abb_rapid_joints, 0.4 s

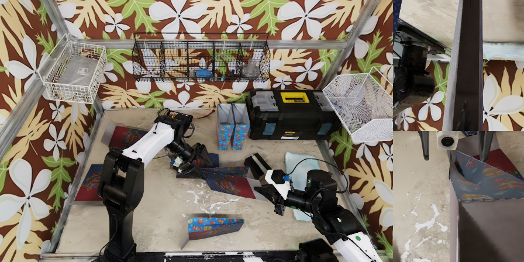R joints 13 34 29 -26 -43 -22, 187 -139 204, 45 81 -38, 87 -49 0, 2. L joints -25 114 95 -74 57 -94, 278 24 170, -39 -74 -55, 91 -39 -12, 66. Camera -107 68 878, 62 -1 -78, -1 -100 0
T_ROB_R: MoveAbsJ [12.5,33.5,29.0,-25.7,-42.9,-22.0], vmax, fine, tool0;
T_ROB_R: g_MoveTo 1.7;
T_ROB_L: MoveAbsJ [-25.0,114.0,94.9,-73.8,57.2,-94.3], vmax, fine, tool0;
T_ROB_L: g_MoveTo 66.2;

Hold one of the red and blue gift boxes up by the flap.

T_ROB_R: g_MoveTo 0.0;
T_ROB_L: MoveAbsJ [-28.6,112.6,89.9,-61.6,55.5,-101.4], vmax, fine, tool0;
T_ROB_L: g_MoveTo 57.1;
